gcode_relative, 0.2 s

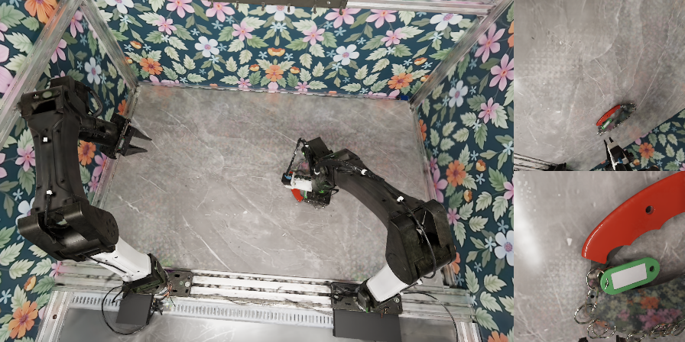R 289 -154 69, 2 0 -100, 98 -20 2, 14. L 331 339 263, 24 -50 -84, 83 -34 44, 28. Camera -2 16 884, 41 2 -91, 7 -100 0

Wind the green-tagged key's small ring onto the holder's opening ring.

T1 G91 G1 X-0.8 Y-4.5 Z32.2 A0.1 B-0.3 C0.0 S15.4
T2 G91 G1 X0.0 Y0.0 Z0.0 A0.0 B0.0 C0.0 S27.6
